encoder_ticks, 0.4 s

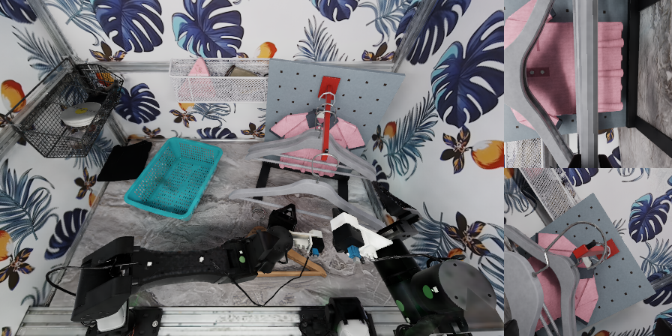R joints 2 22 61 -38 -13 -56, 165 -263 423, 97 25 2, 12 -55 83, 93. L joints -75 109 74 18 -44 76, 256 -173 222, 85 -48 -21, -20 7 -98, 9. Camera -55 -61 798, 63 0 -78, 0 -100 0
2067,2293,2745,1617,1902,1411,93,1198,3289,2894,2252,1550,2911,9

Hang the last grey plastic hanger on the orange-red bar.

2067,2293,2745,1617,1902,1411,93,1225,3316,2932,2244,1595,2930,0
